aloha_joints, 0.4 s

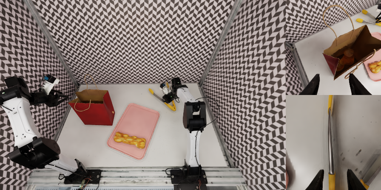R joints 3 128 105 -43 -19 -35, 520 -222 54, 35 34 -87, 67 -75 -2, 42. L joints 34 92 110 -82 46 56, 339 390 336, 66 -41 -63, -53 -85 -1, 49. Camera -104 -58 878, 63 1 -78, 0 -100 -2
[0.602, 1.600, 1.925, -1.430, 0.808, 0.978, 0.52, 0.058, 2.238, 1.825, -0.747, -0.333, -0.606, 0.45]

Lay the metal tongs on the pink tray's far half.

[0.602, 1.600, 1.925, -1.430, 0.808, 0.978, 0.54, 0.087, 2.326, 1.832, -0.676, -0.325, -0.608, 0.44]
